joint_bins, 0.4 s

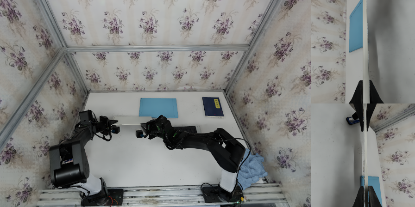R joints 49 109 60 26 -4 -61, 341 107 135, 56 74 -37, 59 -5 80, 5. L joints 15 90 47 -8 50 109, 374 270 119, 59 -64 -49, -61 5 -79, 5. Camera -129 56 882, 65 -3 -76, -3 -100 2

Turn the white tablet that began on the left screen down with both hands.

131 146 114 151 137 118 49 126 151 81 225 126 113 49
